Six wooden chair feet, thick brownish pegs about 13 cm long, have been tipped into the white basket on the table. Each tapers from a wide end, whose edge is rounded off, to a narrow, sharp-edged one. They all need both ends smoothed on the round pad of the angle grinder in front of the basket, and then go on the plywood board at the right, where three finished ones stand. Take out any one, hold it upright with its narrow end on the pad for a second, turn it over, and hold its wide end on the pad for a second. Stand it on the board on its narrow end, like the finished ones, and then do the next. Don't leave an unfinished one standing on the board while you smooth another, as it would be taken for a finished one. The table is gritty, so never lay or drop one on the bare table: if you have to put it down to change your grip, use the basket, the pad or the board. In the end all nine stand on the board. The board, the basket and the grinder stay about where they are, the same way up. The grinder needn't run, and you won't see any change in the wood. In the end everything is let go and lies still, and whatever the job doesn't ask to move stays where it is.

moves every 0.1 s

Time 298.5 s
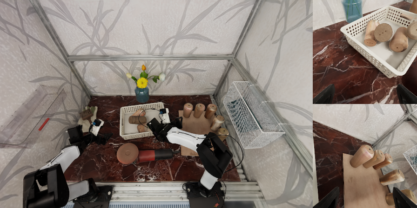C550 R529674371552529581573436476083 L421688358549549572582501443095

R467481508493490488500
R464482508493489488500
R463484507492488487500
R468485507494490489500
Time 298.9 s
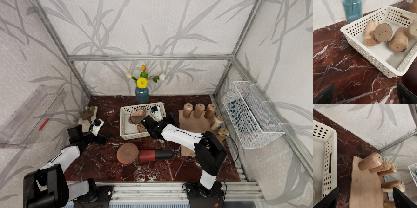C550 R517671374542536583571430495083 L421688358549549572582501443095

R464486507493489489500
R463487507492488489500
R468488506495490490500
R466490505494488490500
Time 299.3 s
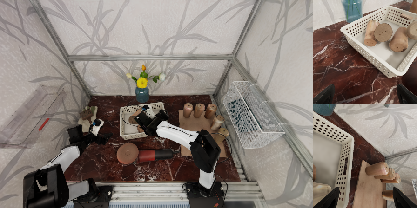C550 R506670375532544584567427513083 L421688358549549572582501443095

R464493504493486489500
R469492505495489491500
R465495504495487491500
R463497503493486490500
